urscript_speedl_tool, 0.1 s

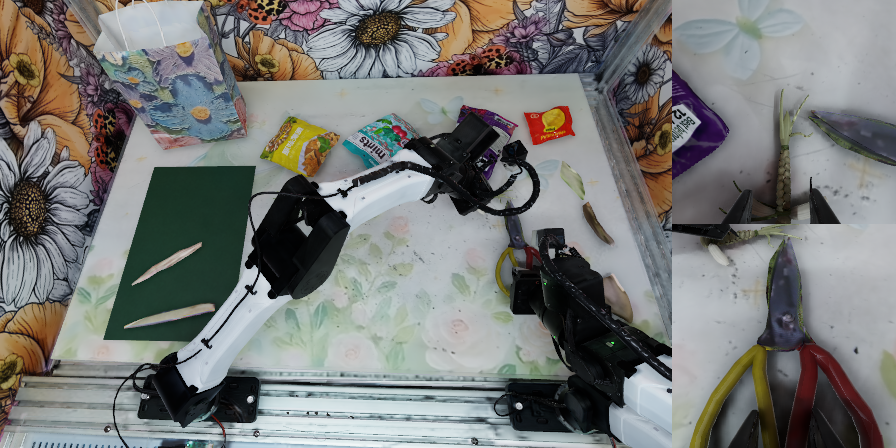R 304 680 234, 4 69 73, 100 -4 -2, 30. L 246 668 395, 59 78 19, 31 0 -95, 35. Camera 702, -6 89 45, 100 6 0

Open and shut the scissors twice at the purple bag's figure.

speedl(in_tool([-0.004, 0.001, 0.003, 0.00, 0.00, 0.00]), a=5) # right
rq_move(255) # right
speedl(in_tool([0.000, 0.000, 0.000, 0.00, 0.03, 0.02]), a=5) # left
rq_move(162) # left
